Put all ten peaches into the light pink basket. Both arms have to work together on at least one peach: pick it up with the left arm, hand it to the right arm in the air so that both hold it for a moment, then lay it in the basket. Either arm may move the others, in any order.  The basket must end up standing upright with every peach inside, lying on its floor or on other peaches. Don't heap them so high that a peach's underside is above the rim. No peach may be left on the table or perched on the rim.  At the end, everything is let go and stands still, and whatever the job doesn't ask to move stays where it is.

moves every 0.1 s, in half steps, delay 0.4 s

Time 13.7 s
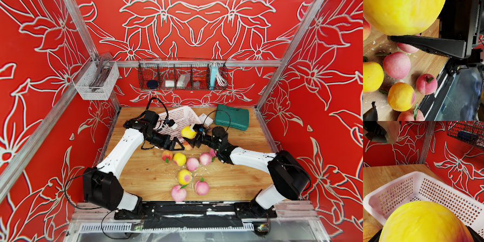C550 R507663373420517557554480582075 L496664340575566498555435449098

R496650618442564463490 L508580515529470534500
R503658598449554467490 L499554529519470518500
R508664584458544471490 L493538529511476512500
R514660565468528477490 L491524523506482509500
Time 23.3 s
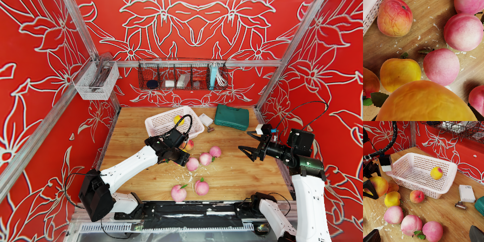C550 R568637339426532559563502578088 L499679345536588531583486445074

L457496652501506498490
L459510654503506497490
L468542650503504497490
L474566648503504497490
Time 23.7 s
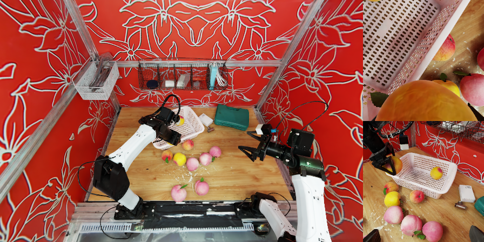C550 R569637339426532559563502578088 L488673369531589532586488450074

L489598632503502497490
L501618623507500494490
L513620596509502494490
L521612579511502493490
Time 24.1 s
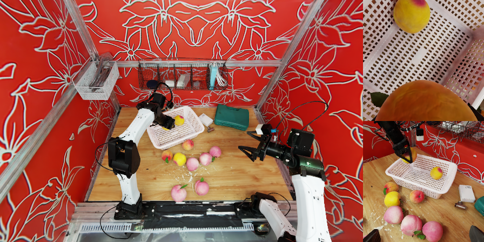C550 R569637339426532559563502578088 L479676394529589535587490452074

L521588563511502493490
L520578547509502494490
L521568534507502494490
L518560524505502495490
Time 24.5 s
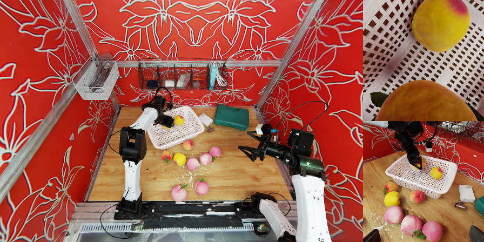C550 R569637339426532559563502578088 L478695409528590534588490453074

L514546517503502495490
L512532514
L511526510
L510524508
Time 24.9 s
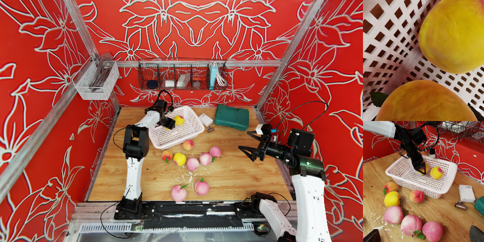C550 R569637339426532559563502578088 L479705415529588537588491453074

L509526504
L511526503
L509522502
L508514500
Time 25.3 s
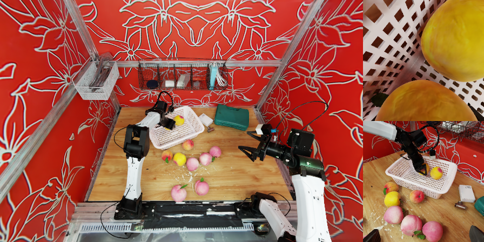C550 R569637339426532559563502578088 L479707417529588539588492453074

L506502501
L504502499
L504502499
hold
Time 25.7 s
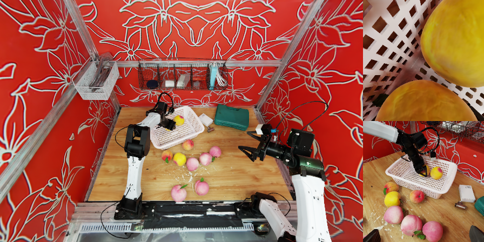C550 R569637339426532559563502578088 L479710417530588538588491453074

hold
L500502498498500499516
L500500498498500499516
L500500498498500500514
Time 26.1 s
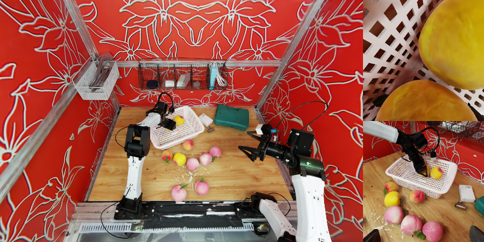C550 R569637339426532559563502578088 L480710417531587538587490452074

L498496499
L493468498
L490444494
L488404484502500501500
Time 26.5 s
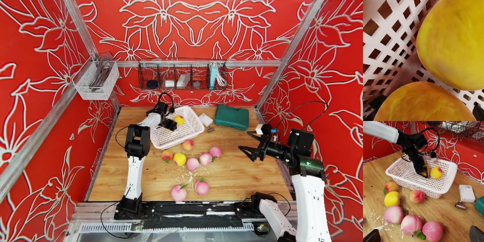C550 R569637339426532559563502578088 L480710417531587537587489452088

L488368474504504501500
L500332451507510502500
L514306431511518503500
L540324402509524504510
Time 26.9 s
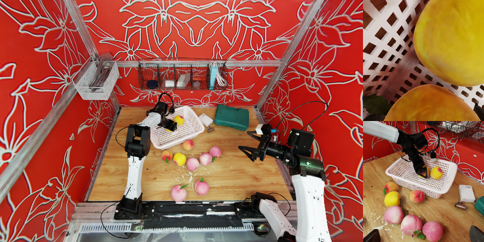C550 R569637339426532559563502578088 L480710416531589535587488452088

L565358379506526507510
L584410364500526508506
L589454359498524511500
L588488363497520513500
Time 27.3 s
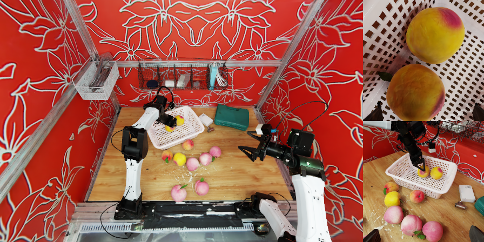C550 R569637339426532559563502578088 L482691410532588534585489449091

L585500374501516512500
L587502384504514509500
L589502392508512508500
L589504402512510505500
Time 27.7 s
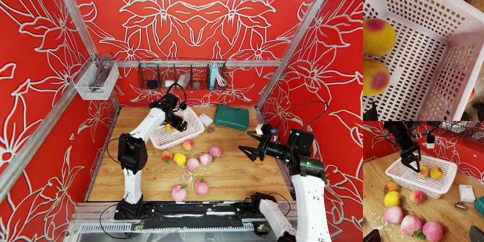C550 R569637339426532559563502578088 L499677390536589529574491434098

L590510406513510503500
L576518422513506501500
L565522437512502499500
L541524467512496497500
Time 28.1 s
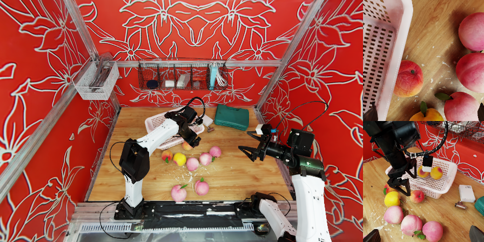C550 R569637339426532559563502578088 L518682367534592520564493424098

L522530490512492497500
L504520509510490498500
L497508515510490500500
L496498517508492500500
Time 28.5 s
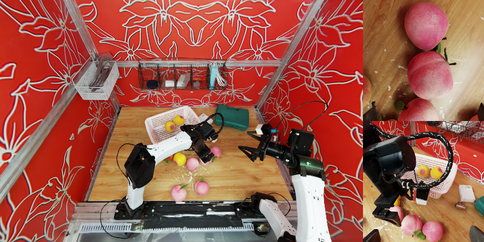C550 R569637339426532559563502578088 L533688350534593516555494417098

L493498514506494501500
L493500512506494501500
L493500512506494501500
L492500508504496501500
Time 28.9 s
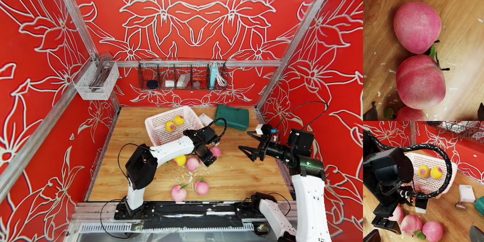C550 R569637339426532559563502578088 L535691349535592519557495418098

L493498506
L497494503
L498494500
L498494499
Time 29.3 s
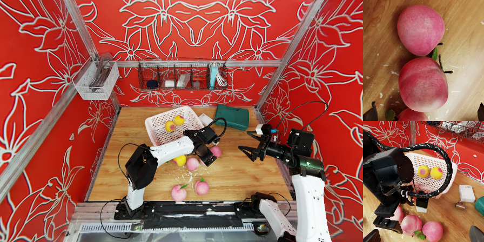C550 R569637339426532559563502578088 L535692350535592521558497419098

L498494499
L500494498
L500492500
L500492500
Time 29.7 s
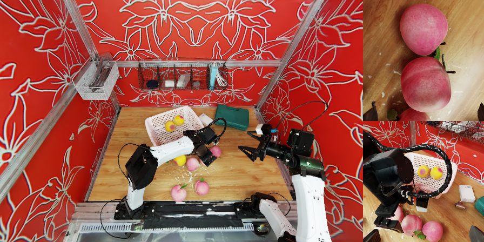C550 R569637339426532559563502578088 L535692350534592522558498419098

L500492500
L500492500
L500494500
hold
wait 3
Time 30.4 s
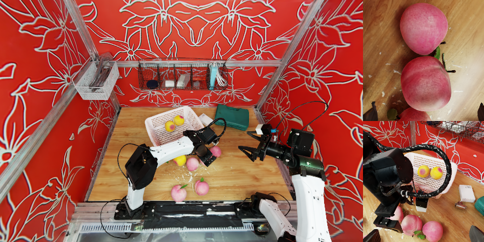C550 R569637339426532559563502578088 L535692350534591522558498419098

L505524503
L510546508
L515572513
L520590516
L523600517
L520598516
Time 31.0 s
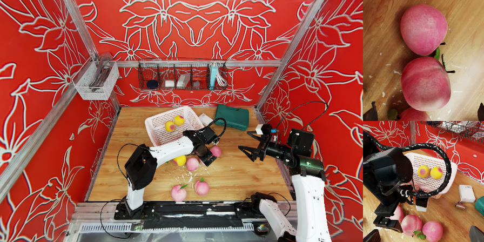C550 R569637339426532559563502578088 L535692350535591522558498419098

L518582514
L518570514
L513552509
L508542506
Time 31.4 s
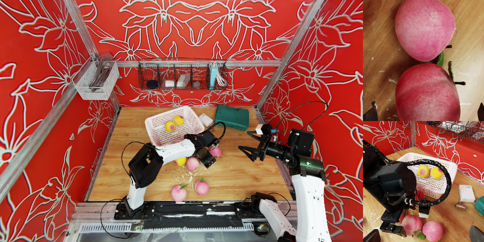C550 R569637339426532559563502578088 L537702351534591522558498419098

L502536501
L500534500
L500534498497500505500
L498536499498500507500
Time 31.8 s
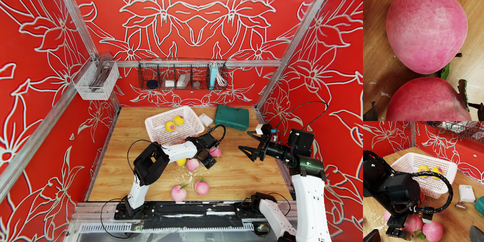C550 R569637339426532559563502578088 L539708353536591523559498419098

L497532497498500507500
L497522497
L500508498
hold
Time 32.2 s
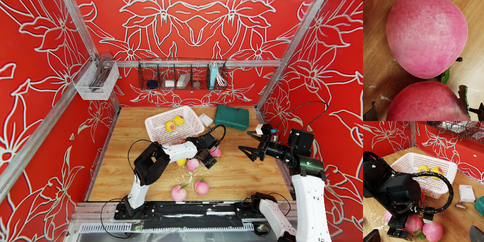C550 R569637339426532559563502578088 L539709354536590524559498419098

hold
hold
hold
L500498500500500500460
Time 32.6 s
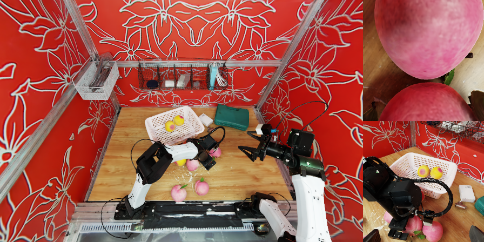C550 R569637339426532559563502578088 L539712353534591522559498419098

L500496500500500500460
L500496500500500500460
L500496500500500500460
L498470500500500500460
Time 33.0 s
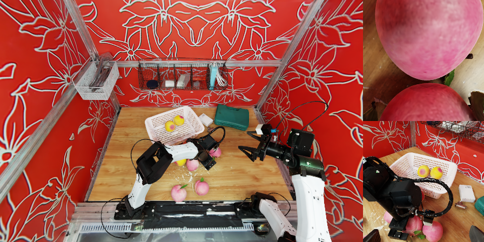C550 R569637339426532559563502578088 L539712353534591522559498419089

L499444502500500500460
L492398508
L487354515502502500490
L460324532504502501490
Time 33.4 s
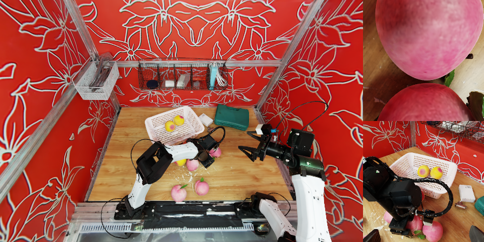C550 R569637339426532559563502578088 L539712353534591522559498419071

L430310544505504505490
L390338557502506510490
L365372562499508515490
L345420566496512519490
